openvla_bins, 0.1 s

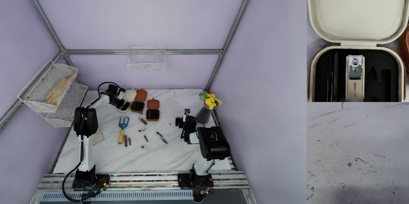R 234 122 980, 4 -39 92, 100 -1 -4, 94. L -261 19 1066, 20 25 95, 91 32 -28, 17. Camera 883, 0 -63 -78

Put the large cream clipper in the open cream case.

128 128 128 128 128 128 253 128 128 127 128 128 128 0
